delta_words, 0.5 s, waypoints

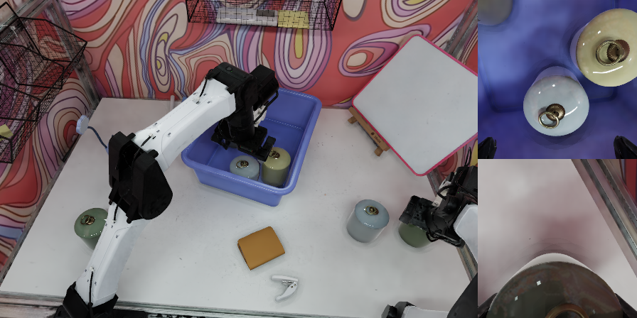R 459 669 355, 25 88 41, 85 0 -52, 82. L 16 583 508, 8 98 16, 88 1 -47, 93. Camera 736, 0 77 64, 100 0 0

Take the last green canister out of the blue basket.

R left 2 down 3 near 2 tipnear 1 tipleft 1 open 12 L down 21 away 2 tipnear 1 ccw 2 open 1
